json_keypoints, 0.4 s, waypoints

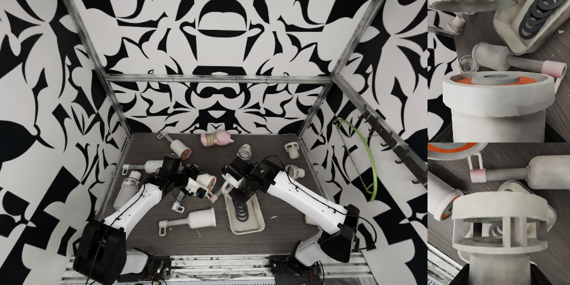R 225 -77 203, 21 8 -97, 68 -73 8, 51. L 313 83 169, 33 -74 -59, -57 34 -74, 71. Camera -91 66 900, 65 -5 -76, -3 -100 4
{"right": {"points": [199.7, -86.6, 319.8, 201.0, -50.6, 199.9, 249.2, -102.9, 205.9]}, "left": {"points": [273.8, 171.3, 240.2, 286.8, 98.3, 135.5, 338.8, 67.1, 203.2]}}

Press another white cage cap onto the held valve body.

{"right": {"points": [211.4, -62.7, 324.7, 206.1, -25.1, 207.1, 251.6, -61.4, 207.9]}, "left": {"points": [273.4, 170.8, 241.2, 290.7, 95.9, 141.3, 334.9, 69.2, 198.9]}}
